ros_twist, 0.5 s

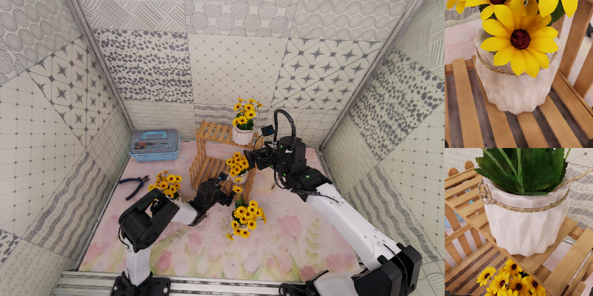R 417 -91 330, 81 45 -38, 48 -88 0, 93. L 396 9 80, 75 -56 -36, -59 -81 1, 93. Camera -59 39 857, 67 0 -75, 4 -100 3

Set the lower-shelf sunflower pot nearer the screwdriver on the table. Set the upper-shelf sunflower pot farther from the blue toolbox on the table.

right_twist: {linear: {x: 0.009, y: 0.003, z: 0.003}, angular: {x: 0.01, y: -0.01, z: -0.01}}
right_gripper: {position: 0.094}
left_twist: {linear: {x: 0.007, y: -0.005, z: 0.000}, angular: {x: 0.00, y: -0.01, z: -0.02}}
left_gripper: {position: 0.094}
